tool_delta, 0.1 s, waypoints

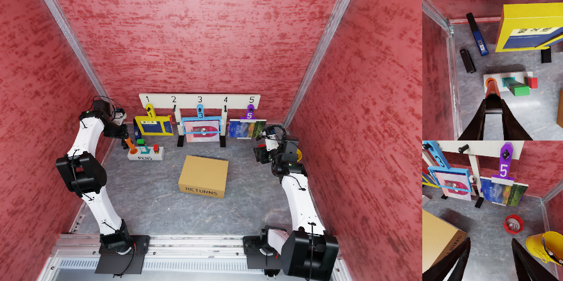R 237 644 480, -21 56 80, 97 0 26, 64. L -450 692 598, 5 91 41, 100 -2 -8, 25. Camera 881, 0 77 63, 100 0 0

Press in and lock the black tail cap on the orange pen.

R498502501500499500501 L497500506499497500475
